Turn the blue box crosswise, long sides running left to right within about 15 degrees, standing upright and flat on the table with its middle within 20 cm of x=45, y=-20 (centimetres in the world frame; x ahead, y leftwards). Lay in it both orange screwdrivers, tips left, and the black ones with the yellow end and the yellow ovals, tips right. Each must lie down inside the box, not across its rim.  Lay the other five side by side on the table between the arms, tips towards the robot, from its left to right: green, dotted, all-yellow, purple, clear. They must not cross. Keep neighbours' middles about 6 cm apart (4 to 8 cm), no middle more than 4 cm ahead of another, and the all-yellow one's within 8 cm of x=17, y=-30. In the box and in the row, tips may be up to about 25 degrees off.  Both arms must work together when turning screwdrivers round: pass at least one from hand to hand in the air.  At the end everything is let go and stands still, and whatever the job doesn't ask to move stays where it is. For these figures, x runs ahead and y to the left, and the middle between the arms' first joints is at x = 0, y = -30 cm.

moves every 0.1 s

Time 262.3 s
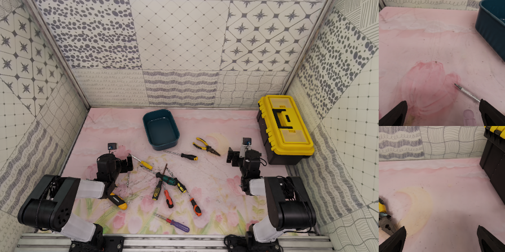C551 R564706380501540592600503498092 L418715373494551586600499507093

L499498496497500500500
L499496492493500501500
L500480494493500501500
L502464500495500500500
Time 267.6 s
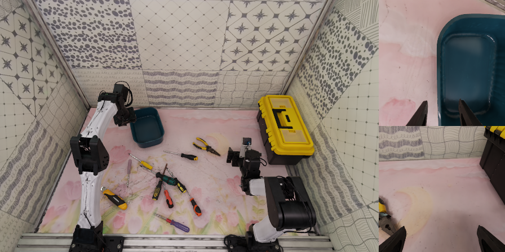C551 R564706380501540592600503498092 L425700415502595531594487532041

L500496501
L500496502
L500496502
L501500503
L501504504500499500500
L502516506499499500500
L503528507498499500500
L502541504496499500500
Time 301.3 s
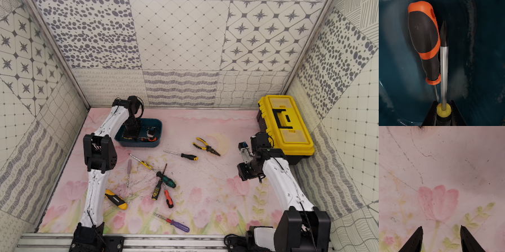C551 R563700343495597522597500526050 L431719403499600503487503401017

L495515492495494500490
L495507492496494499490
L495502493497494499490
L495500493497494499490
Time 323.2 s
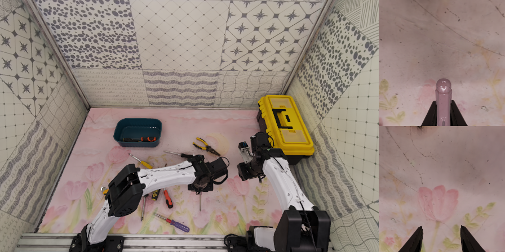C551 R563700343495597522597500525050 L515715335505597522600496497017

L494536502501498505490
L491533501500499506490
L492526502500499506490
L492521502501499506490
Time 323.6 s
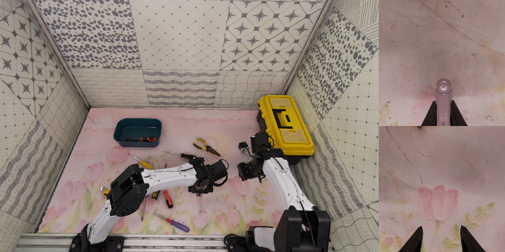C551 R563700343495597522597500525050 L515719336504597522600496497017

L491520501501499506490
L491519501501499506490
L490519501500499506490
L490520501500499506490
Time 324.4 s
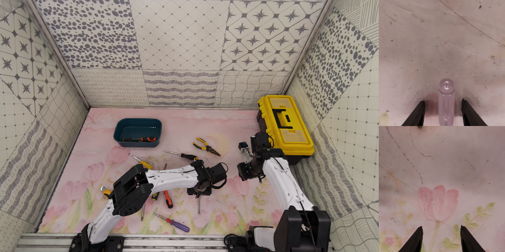C551 R563700343495597522597500525050 L513725336499597523600501498048

hold
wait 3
L495491498499500502500
L491484496498500504500
L497466498499500502500
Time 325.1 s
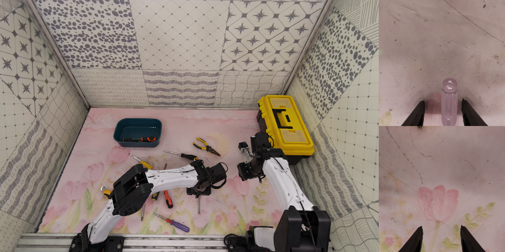C551 R563700343495597522597500525050 L511724335497598522600503498048

L504450502501500498500
L509446501503506494500
L506450497504511493500
L496460485505524495500
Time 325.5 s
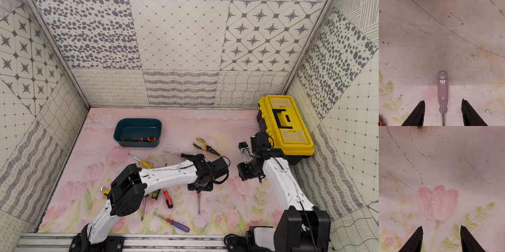C551 R563700343495597522597500525050 L514714336501597523600500496048

L490467477505535496500
L485476470506545497500
L490479467506551496500
L493482465505555494500
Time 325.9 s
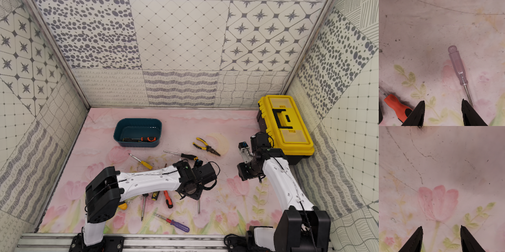C551 R563700343495597522597500525050 L503709328508597524590503457048

L496482465504556492500
L496484465503557491500
L496485464503558491500
L496487462502559490500
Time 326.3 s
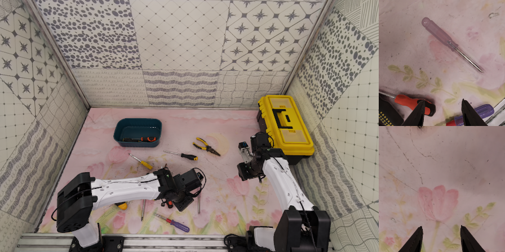C551 R563700343495597522597500525050 L495708318521596517558502418048

L495489461501559490500
L495491460500559490500
L494492459499559489500
L494492460498557489500
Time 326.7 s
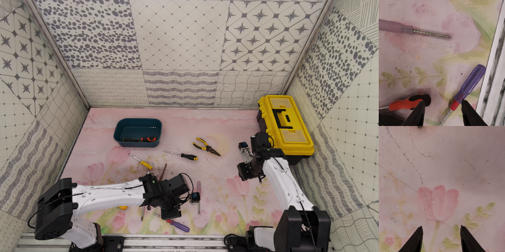C551 R563700343495597522597500525050 L490709309528596505515500401048

L494492462498555488500
L497491469498545488500
L499491473497536489500
L502490481497524491500
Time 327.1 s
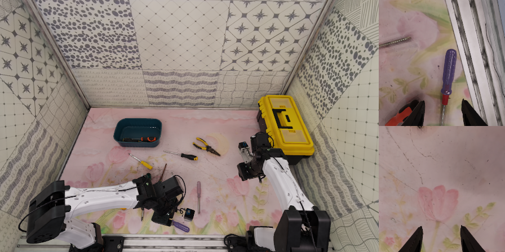C551 R563700343495597522597500525050 L486710301532594489469499405048

L504490486497515492500
L504490489497509494500
L504490491497506494500
L504489492497505494500
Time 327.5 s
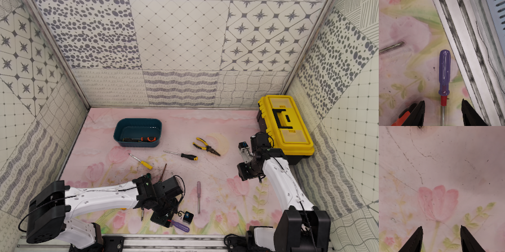C551 R563700343495597522597500525050 L486710300532594487463500407048

L505489492497504494500
L504491493497503495500
L503495495498502497500
L502498497
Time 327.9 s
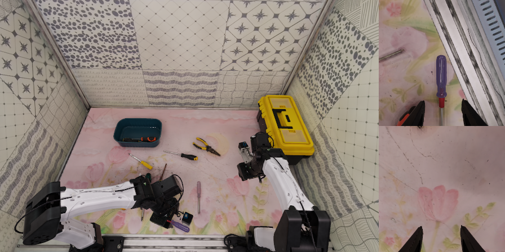C551 R563700343495597522597500525050 L487707298536592484459499409048

hold
hold
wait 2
L504505503501501498500
L509510506502502496500
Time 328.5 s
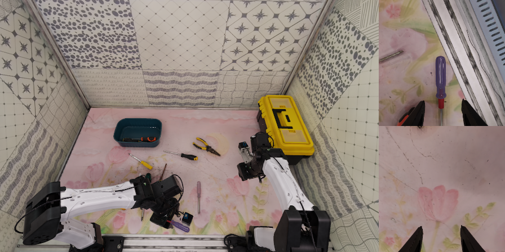C551 R563700343495597522597500525050 L488707298537591483459499409048

L508525506502504497500
L506538506501504499500
L501545504500503501500
L500543502500502501500
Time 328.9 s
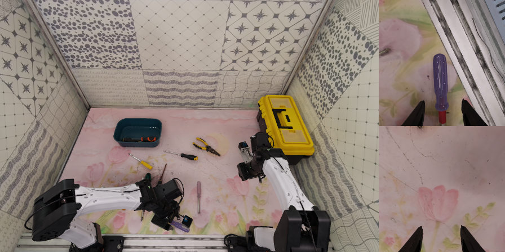C551 R563700343495597522597500525050 L487717298535592481456499410048

L502529503500501500500
L504519503
L505510504
L503507503
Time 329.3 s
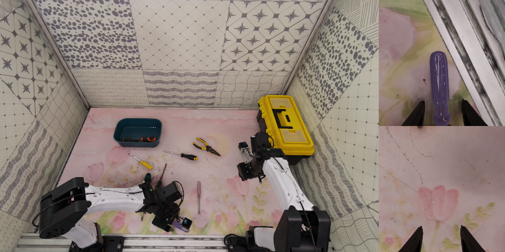C551 R563700343495597522597500525050 L487723298535592481455499411048

L502506502
L500507501
L500507501499500501494
L499507501499500501494
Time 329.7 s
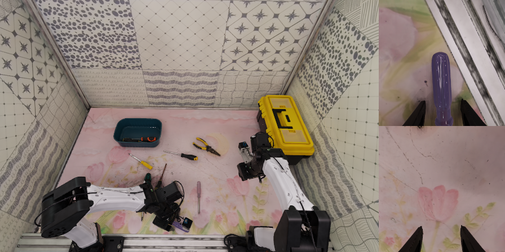C551 R563700343495597522597500525050 L488724299536592481455499411045

L497504499499500502462
L495503498499500503465
L491497495498500504482
L489491494498500506488
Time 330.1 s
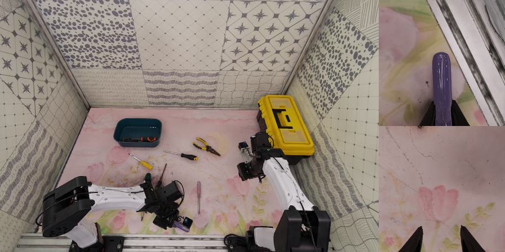C551 R563700343495597522597500525050 L488724299536591481455499411021

L492476496499500504488
L497461499500500502488
L503456503502500499490
L507457504503500496490
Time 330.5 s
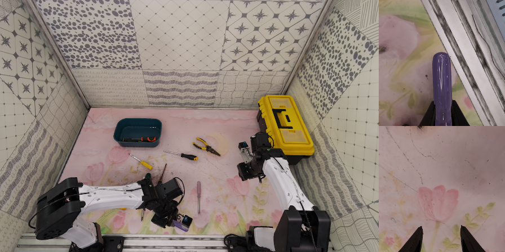C551 R563700343495597522597500525050 L487716298534592480455497411021

L503472502
L499484500
L500488500
L502488501
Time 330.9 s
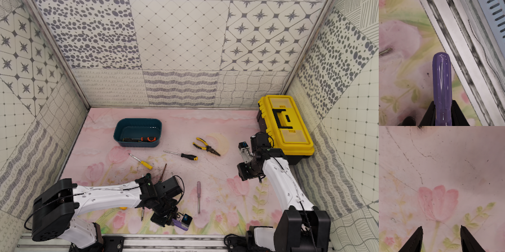C551 R563700343495597522597500525050 L486714298533592479455496411021

L504488502
L504488502
L504488502502500498490
L503491502
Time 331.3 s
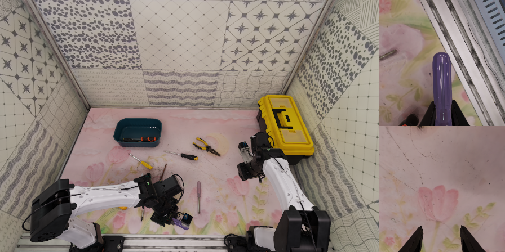C551 R563700343495597522597500525050 L487711299535591480455498411021

L501496502
hold
L499502501
hold
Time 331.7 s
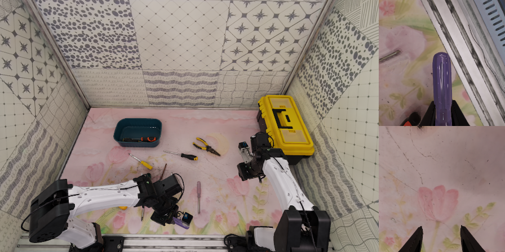C551 R563700343495597522597500525050 L487711299535592481455499411021

hold
hold
L503500504501494499490
L506499509501488498490
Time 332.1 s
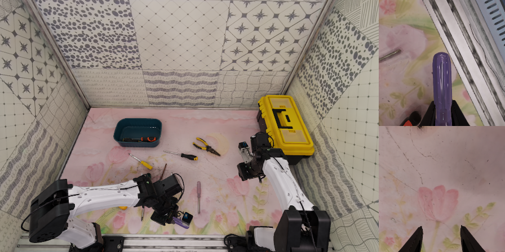C551 R563700343495597522597500525050 L487711299535592481455499411021

L508498516501475498490
L509497522500464498490
L508499527500453499490
L506501529499447500490
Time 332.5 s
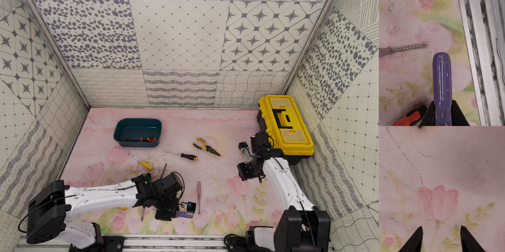C551 R563700343495597522597500525050 L490709306540592495487500401021

L505504530499444501490
L505504531499442501490
L505505533499441501490
L507506535500441501490
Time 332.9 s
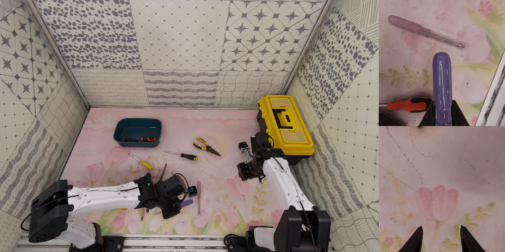C551 R563700343495597522597500525050 L491710312536593511532499405021

L507505537501440501490
L504505536502440501490
L502506535502440502490
L500507534503440502490
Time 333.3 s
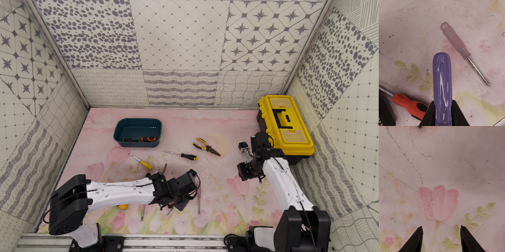C551 R563700343495597522597500525050 L495710323521593529582500442021

L503509533503443500490
L504510532504446499490
L502517525504458499490
L499524519504468500490
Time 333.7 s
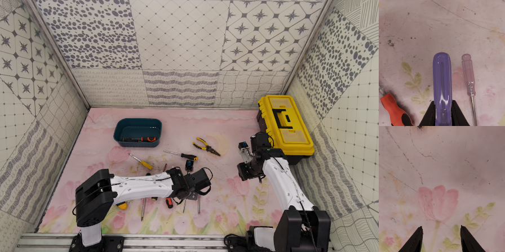C551 R563700343495597522597500525050 L500712331509593537598497481021

L491532510503480502490
L490535506502488504490
L490530505502493504490
L489527504502495504490
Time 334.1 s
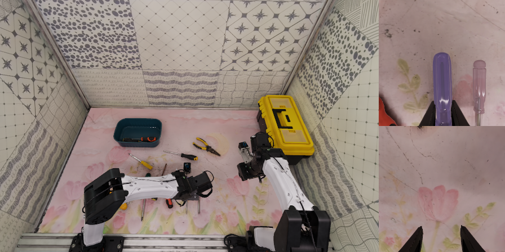C551 R563700343495597522597500525050 L500719332504593537600497495021

L490520504502496504490
L490515504503497504490
L491513504503497504490
L490514504502498505490
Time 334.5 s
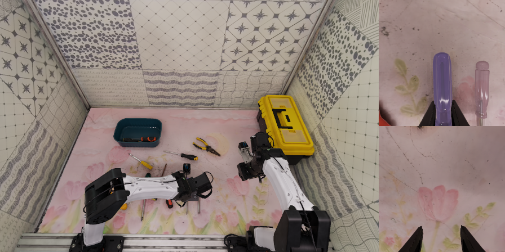C551 R563700343495597522597500525050 L500721332505592538600496497021

L489514503502498505490
L489514503502498506490
L489512502501498505530
L493506502501498503530
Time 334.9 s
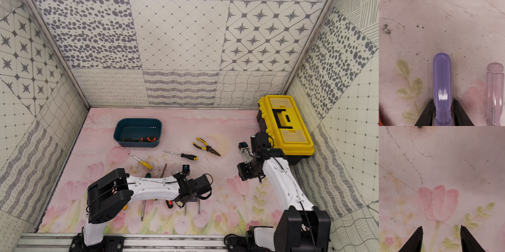C551 R563700343495597522597500525050 L498724332501592539600500498038

L496501502501499501522
L498500501
hold
hold
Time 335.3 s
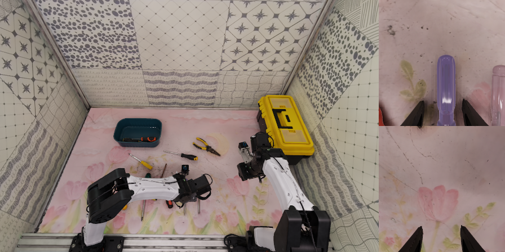C551 R563700343495597522597500525050 L497724333500592540600501499049

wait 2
L497493498499500502500
L493486496498500504500
L494470497498500503500
L497455498
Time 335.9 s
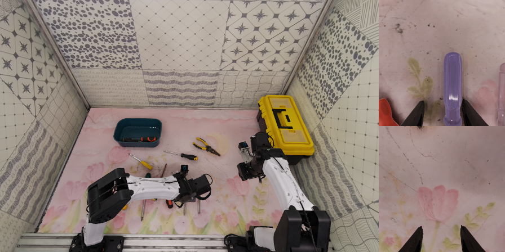C551 R563700343495597522597500525050 L495722332496592538600505499049

L496448498497497499500
L492447496494495498500
L478461490486487497500
L467474484479481495500
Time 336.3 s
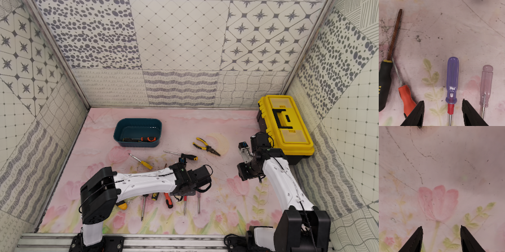C551 R563700343495597522597500525050 L493710333495594534600504506049

L459486479473477493500
L458491475470475490500
L466495474474479491500
L476497474478484492500
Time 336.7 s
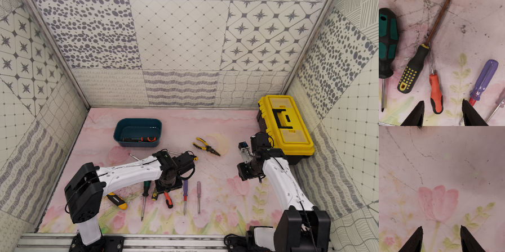C551 R563700343495597522597500525050 L479709331495599510595502531049

L491496479485492493500
L499495482490497495500
L502493486494499496500
L501492490496499497500
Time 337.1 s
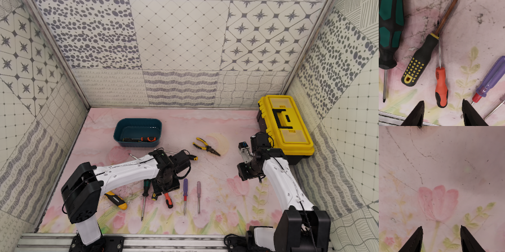C551 R563700343495597522597500525050 L478710328497600502593502536049

L501492491496500497500
L500492491497500497500
L500493493498500498500
L500495495
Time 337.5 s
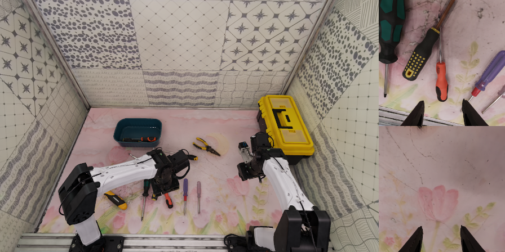C551 R563700343495597522597500525050 L478708327500600500593500536049

L500499497
hold
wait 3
L504507505501500499500
L508514509502499497500
